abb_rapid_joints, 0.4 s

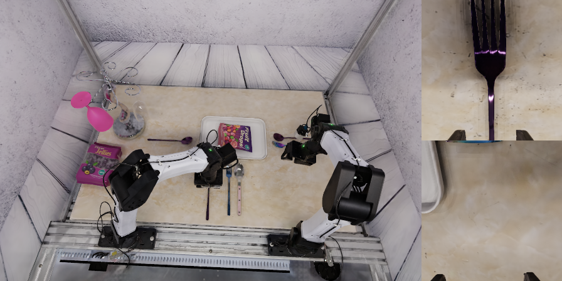R joints -9 97 67 -57 -18 -2, 314 -301 90, 12 30 -95, -11 -94 -31, 55. L joints -54 111 78 -57 2 -55, 204 21 49, -2 0 -100, 1 -100 0, 34. Camera -114 -2 927, 51 2 -86, 5 -100 0
T_ROB_R: MoveAbsJ [-9.2,96.8,67.1,-57.3,-18.2,-2.1], vmax, fine, tool0;
T_ROB_R: g_MoveTo 55.3;
T_ROB_L: MoveAbsJ [-54.3,111.0,77.8,-57.2,1.6,-54.8], vmax, fine, tool0;
T_ROB_L: g_MoveTo 34.0;

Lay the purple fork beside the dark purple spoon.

T_ROB_R: MoveAbsJ [-9.4,95.2,66.1,-56.2,-14.2,-1.8], vmax, fine, tool0;
T_ROB_R: g_MoveTo 54.5;
T_ROB_L: MoveAbsJ [-54.6,113.4,74.5,-52.0,0.7,-55.3], vmax, fine, tool0;
T_ROB_L: g_MoveTo 34.4;
